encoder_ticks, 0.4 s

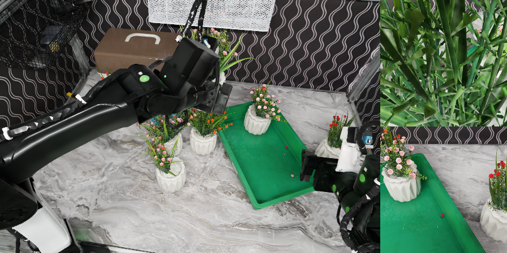R joints 6 33 36 -29 4 2, 259 -295 233, 91 0 -42, 0 -100 0, 99. L joints -47 96 98 -39 -22 -18, 369 2 306, 78 -27 -57, -32 -95 1, 92. Camera -75 -21 720, 61 9 -79, 14 -99 0
2111,2420,2463,1722,2099,2074,99,1509,3141,3158,1600,1794,1848,92

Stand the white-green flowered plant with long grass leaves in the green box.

2111,2418,2462,1721,2099,2070,100,1470,3283,3284,1602,1803,1859,50
